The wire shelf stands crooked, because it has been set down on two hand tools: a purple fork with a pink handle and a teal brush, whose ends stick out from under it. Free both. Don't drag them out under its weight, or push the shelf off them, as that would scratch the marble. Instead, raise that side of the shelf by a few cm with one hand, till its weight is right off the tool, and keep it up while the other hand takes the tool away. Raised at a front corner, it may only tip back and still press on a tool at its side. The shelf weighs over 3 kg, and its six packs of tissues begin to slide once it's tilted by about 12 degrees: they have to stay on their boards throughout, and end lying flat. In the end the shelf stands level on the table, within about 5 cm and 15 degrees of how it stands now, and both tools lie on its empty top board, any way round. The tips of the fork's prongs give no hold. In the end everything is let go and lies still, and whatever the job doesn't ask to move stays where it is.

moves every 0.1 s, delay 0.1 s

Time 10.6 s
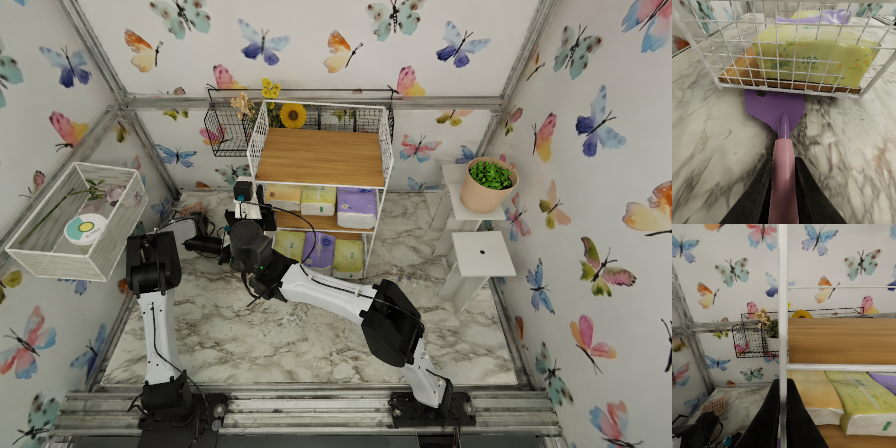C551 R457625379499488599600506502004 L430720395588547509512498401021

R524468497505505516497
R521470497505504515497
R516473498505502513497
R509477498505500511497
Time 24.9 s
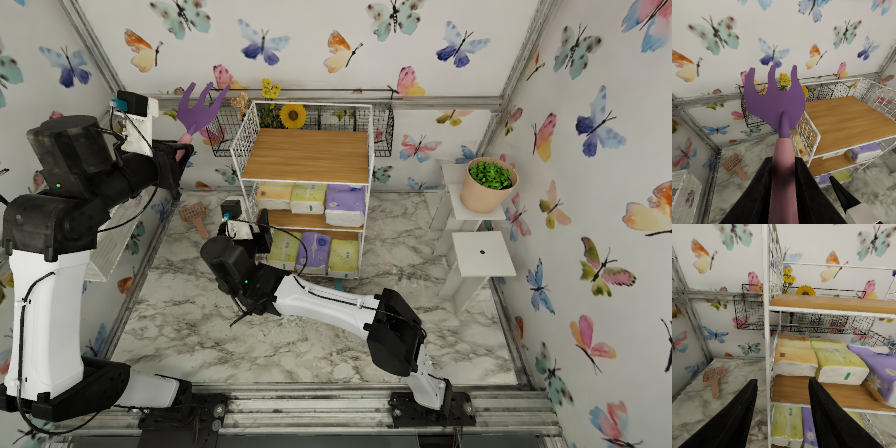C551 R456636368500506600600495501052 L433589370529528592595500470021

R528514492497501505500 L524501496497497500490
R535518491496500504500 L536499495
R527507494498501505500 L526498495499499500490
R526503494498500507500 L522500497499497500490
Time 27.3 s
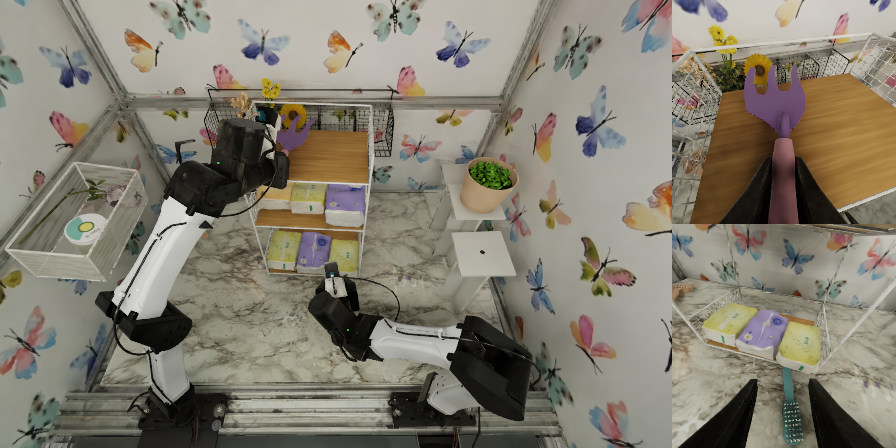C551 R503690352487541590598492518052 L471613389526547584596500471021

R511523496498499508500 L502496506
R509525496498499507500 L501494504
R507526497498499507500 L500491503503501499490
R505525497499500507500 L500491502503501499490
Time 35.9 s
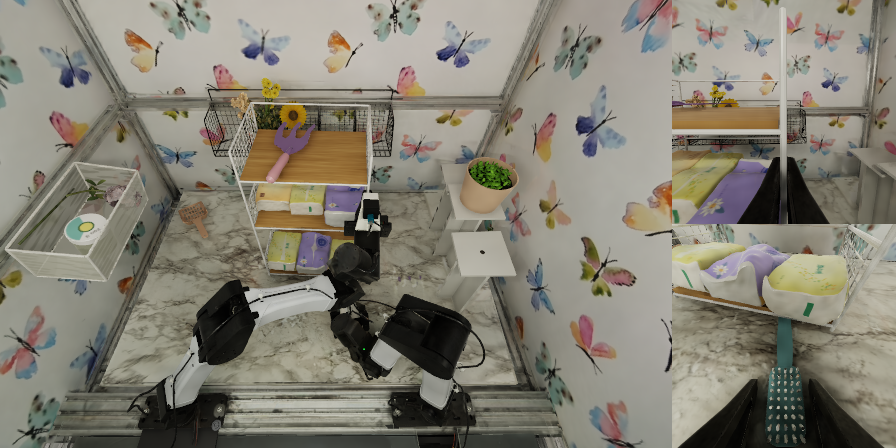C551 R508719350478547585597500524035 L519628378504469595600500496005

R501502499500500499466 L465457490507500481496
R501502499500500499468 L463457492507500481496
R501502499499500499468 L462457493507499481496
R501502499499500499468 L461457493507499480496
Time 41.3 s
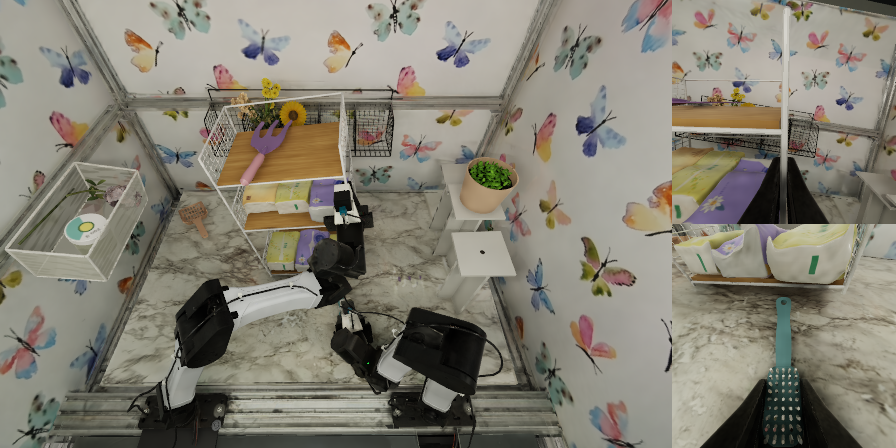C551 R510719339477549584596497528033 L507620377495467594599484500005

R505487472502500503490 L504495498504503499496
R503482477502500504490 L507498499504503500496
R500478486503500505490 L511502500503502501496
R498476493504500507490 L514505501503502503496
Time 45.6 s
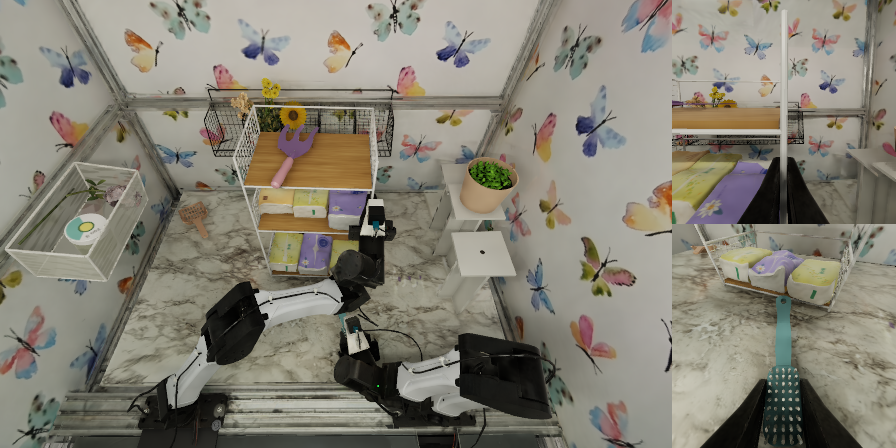C551 R511713326471548583594499533033 L522629377503466594600500496005

L499504502
L499504501
L499504501
L499503501
L499503501
L499503501
L499503501
L499503501
L499503501
L499503501
L499503501499499500540
L499503501499499500540
L498510502497497502535
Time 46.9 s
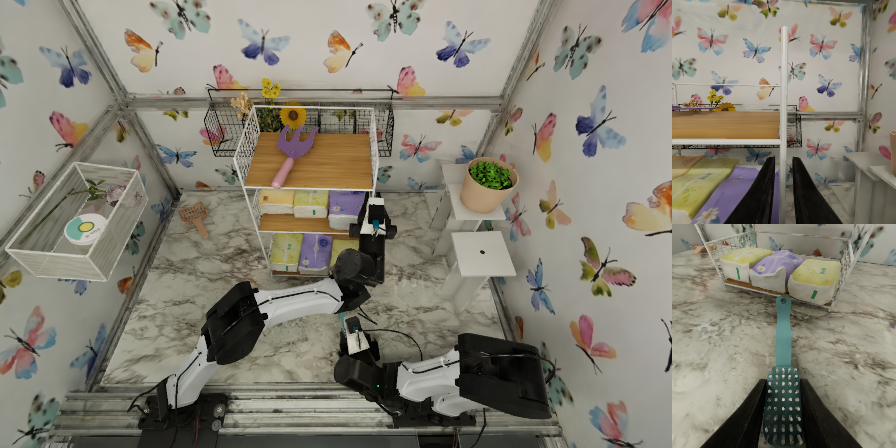C551 R511713326471548583594499533033 L522625377504462592600497494030

L502532505492495507509
L501531505493495507505
L501530505493496507500
L501529505493496507500
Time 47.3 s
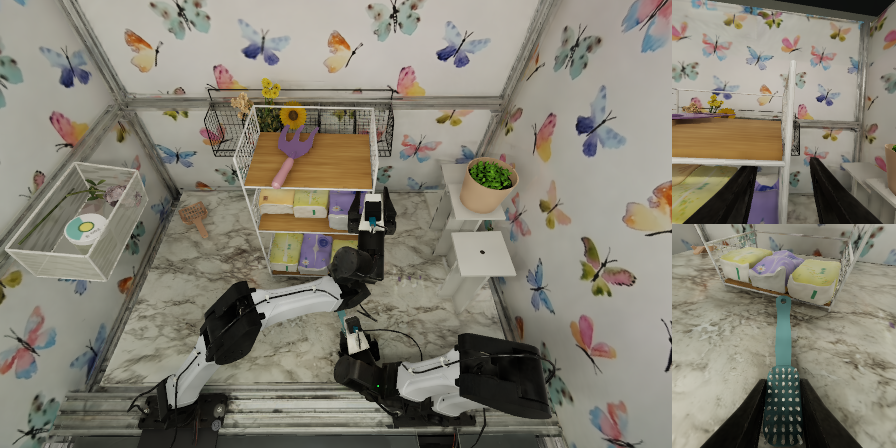C551 R511713326471548583594499533033 L522624377504461592600496494052

L502524504494496506500
L502515503495497504500
L503511502497498503500
L504509500497500503500
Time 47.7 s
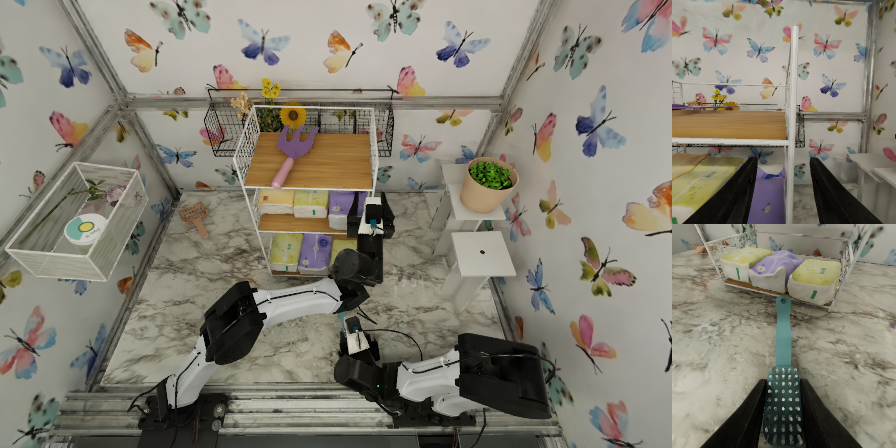C551 R511713326471548583594499533033 L521628377502465594600499497052

L504507497
R500499500 L503508487496501501500
R500498500 L501506477494501500500
R501491501500497500490 L495503464492502499500
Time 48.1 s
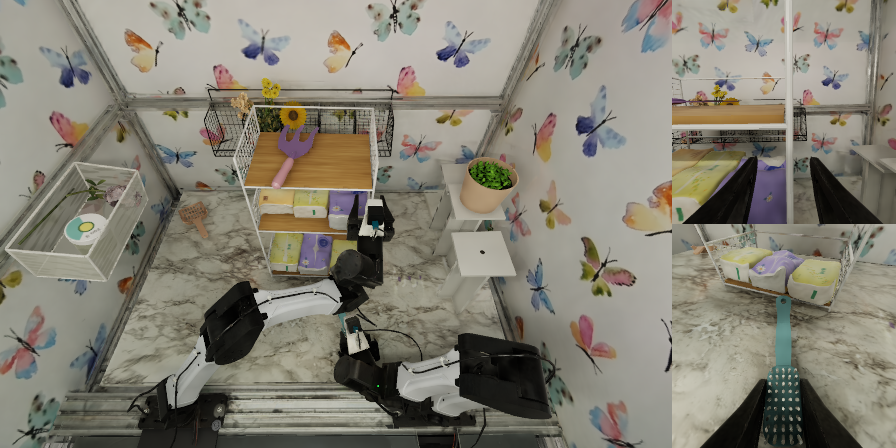C551 R511713326471548583594499533033 L521632377502469595600503499052

R502485502500495500490 L488496455491503496500
R502486502500495500490 L486490466493502494500
R503485502500493498490 L475491478494502494500
R505486501499490495490 L467498486493503495500
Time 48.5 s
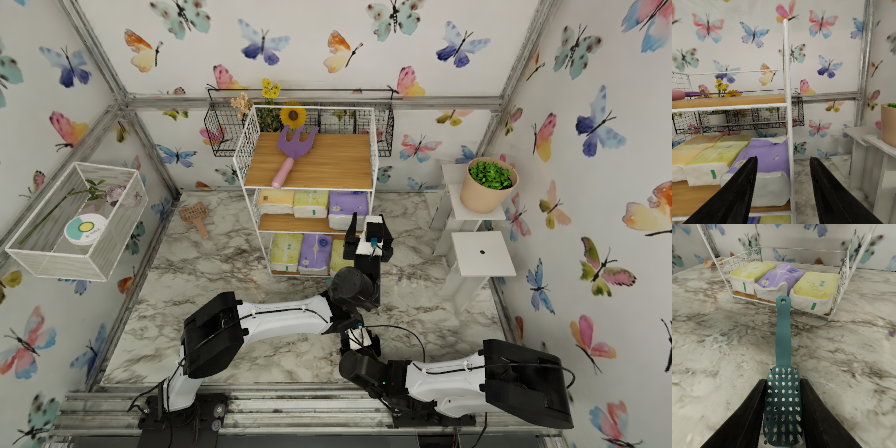C551 R511707327466545582593503537033 L519632364505478597600504495052

R505483501499489495490 L463506488492503498500
R503479501499488495490 L460501491493504496500
R502480500499488493490 L459499494494505495500
R500476500498488494490 L457503496493506496500
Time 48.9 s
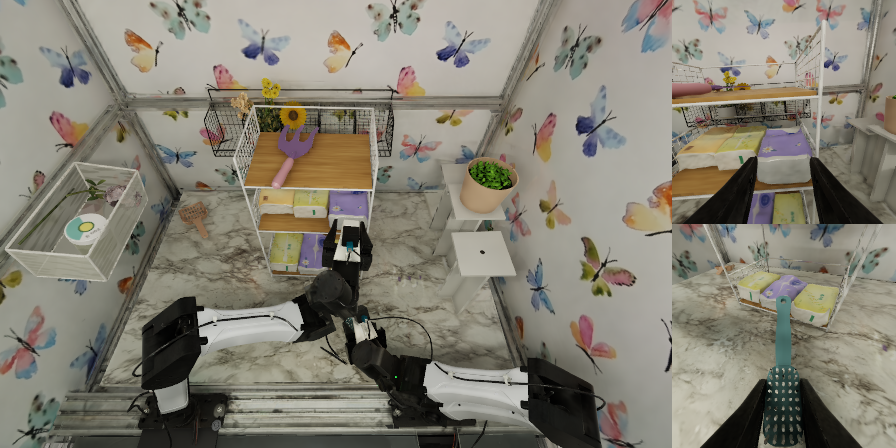C551 R513700329461545580590502543033 L505634360507486599600506493052

R497478499499490496490 L472503499495506497500
R497474500499490497490 L474503500495507497500
R498472500499490497490 L474505500494508498500
R499463502500490499490 L465508500493508499500
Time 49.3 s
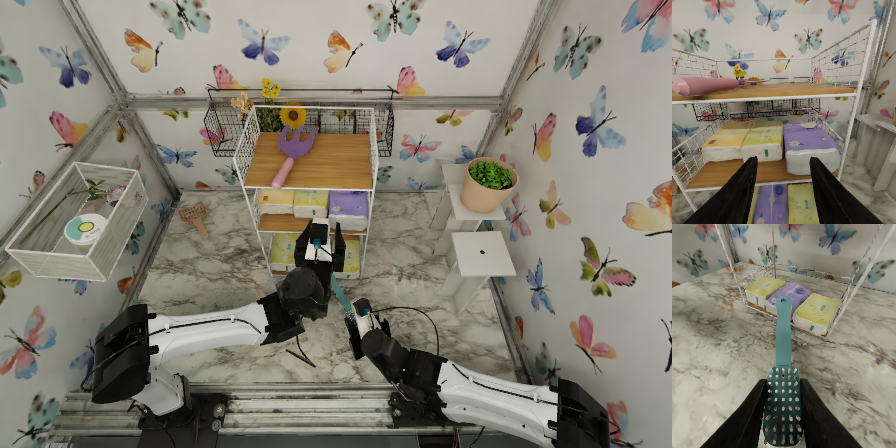C551 R514693330456547577587500550033 L493635359510492599599506490052

R497467500500491500490 L473502500495507497500
R497467499500491500490 L474501499495508497500
R498466499500491499490 L474506499494509498500
R499460501500491500490 L467510499492509500500
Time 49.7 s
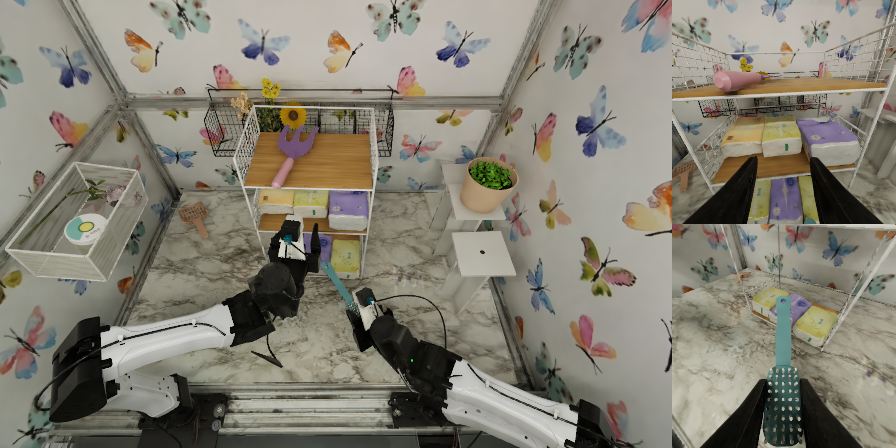C551 R514684332452546575584500554033 L481635359514497599599505486052

R498465500501492501490 L475505499494507498500
R497463498501492501490 L476504498494508498500
R497461497501493501490 L475509499493509499500
R498452499501494501490 L467512499491509500500
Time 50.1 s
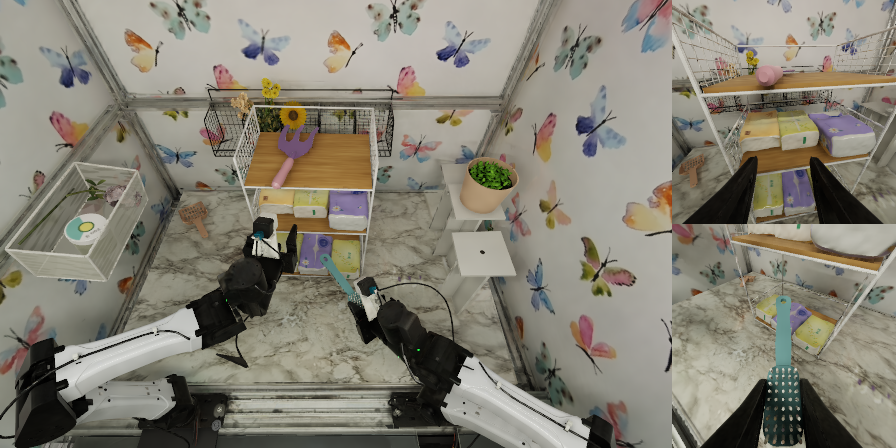C551 R515674333448546572581499558033 L469636359518503598598504482052

R498460499501495502490 L477507498494508499500
R498463498500497501490 L486505497494508498500
R498464496 L491509498494508499500
R498454496 L486511500494507500500
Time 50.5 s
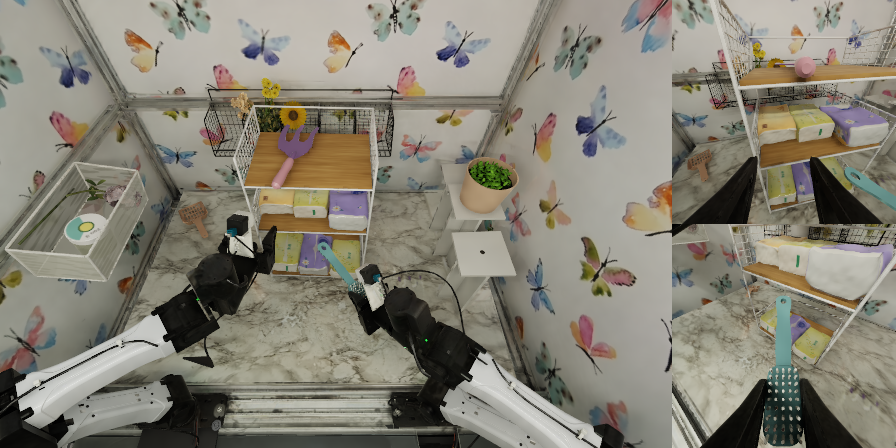C551 R515662334447545572580499559033 L459636359521508597598504478052

R499460497 L490507499496506499500
R500461496501499502490 L497503498497505498500
R500462496 L504502499498505497500
R499453496500500501490 L504501500499504497500
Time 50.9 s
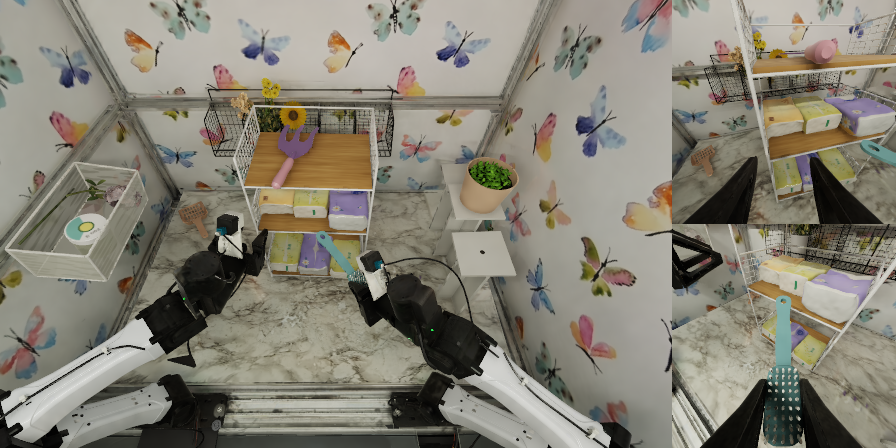C551 R514650334447544572580500560034 L455638358524513596597504475052

R499460497 L502498501500503496500
R502462496 L502497501500502496500
R504464497500502500490 L502497500501502496500
R503453497 L503496500501501496500
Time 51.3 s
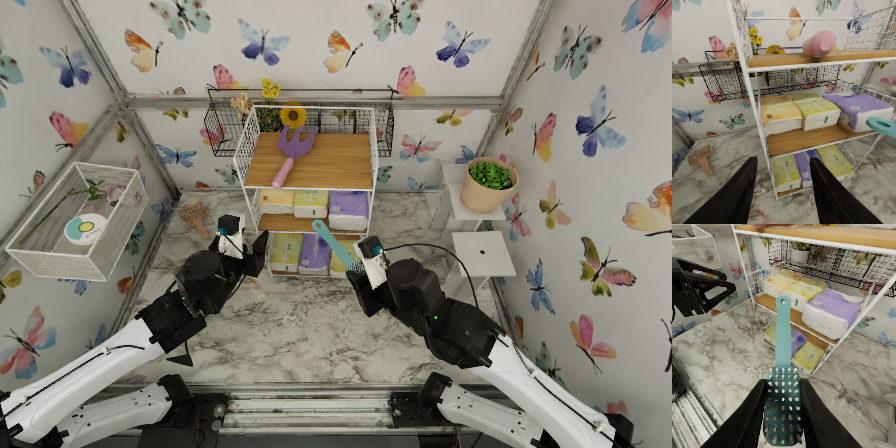C551 R513639334447544572580499560034 L455639358525514596596504474052

R503459497501502503490 L502496500501501496500
R504462498500502502490 L502495501501501496500
R505465499499503501490 L502495501501501497500
R504454499500503501490 L501495501502500497500
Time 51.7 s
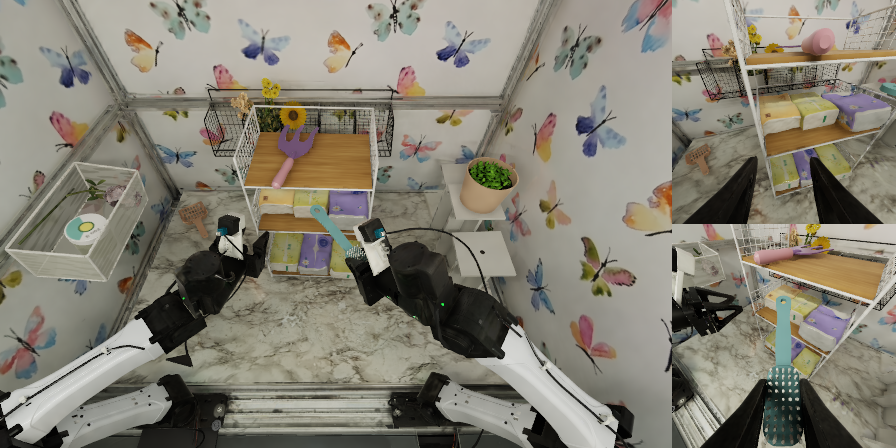C551 R512626335447543573581499559034 L456639358526514595596502473052

R504464498501503502490 L501495501
R503469503500506501490 L500496501
R502470509498509500490 L500499500
R501466513499511501490
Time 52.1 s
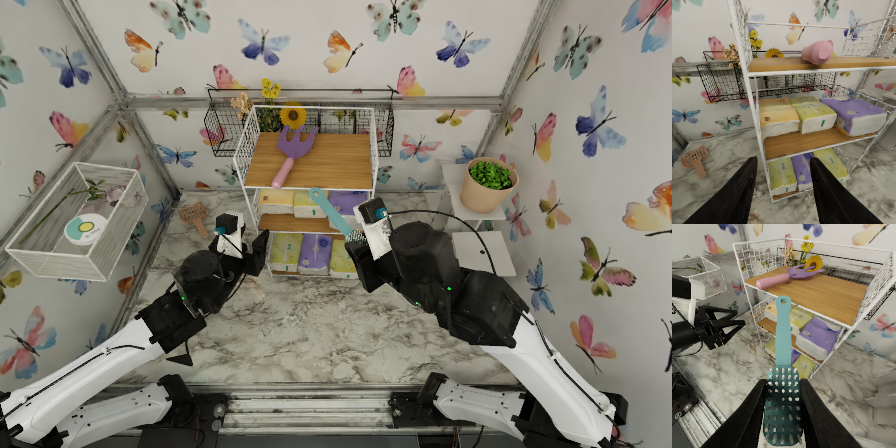C551 R511614337450542575583498556034 L456638359527512596596501473052

R498472523499515501490
R498485529497518499490
R501486527498518500490
R501491531498519501490
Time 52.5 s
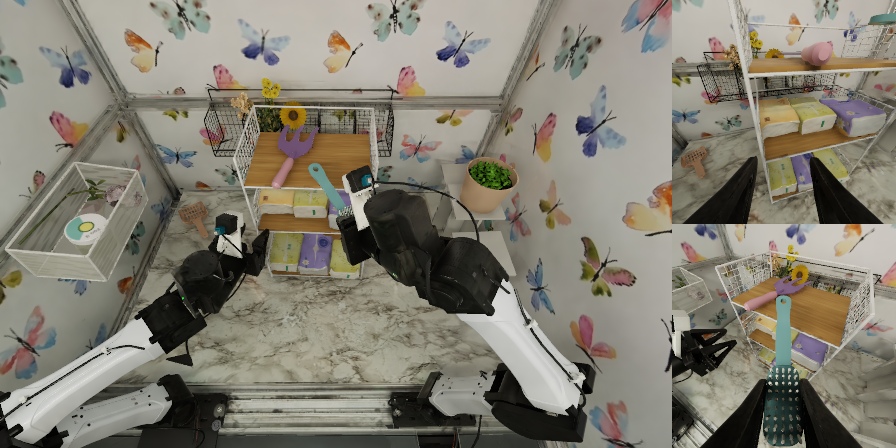C551 R507608345459544580589498546034 L456638359527511596596501473052

R503498534498520501490
R502499535498520502490
R502501539499520502490
R502501540499519502490
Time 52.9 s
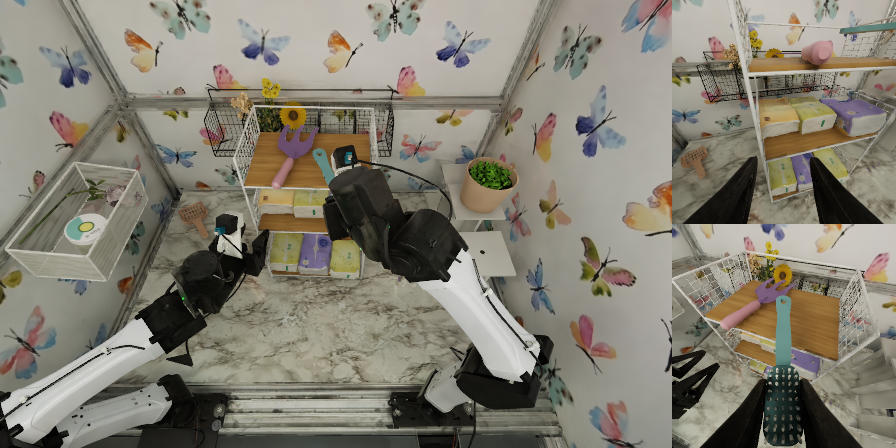C551 R503609358475547585596498529034 L456638359527512596596501473052

R504500537500518502490
R506500538501516502490
R507502539501514502490
R508500534502512502490
